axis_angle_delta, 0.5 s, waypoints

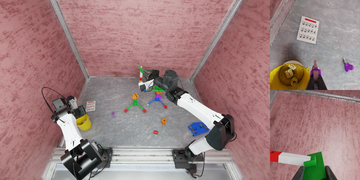R 406 2 396, 71 70 -4, -7 13 99, 33. L 241 423 174, 60 -3 -80, 35 -89 29, 6. Camera -120 75 863, 63 -2 -78, 0 -100 3

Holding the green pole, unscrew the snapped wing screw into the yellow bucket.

right position: 0.0 0.0 0.0; rotation: -0.50 -0.86 0.04 0.2; gripper: 2.0
left position: -2.3 1.8 0.7; rotation: 0.84 0.43 -0.35 12.9; gripper: 0.0
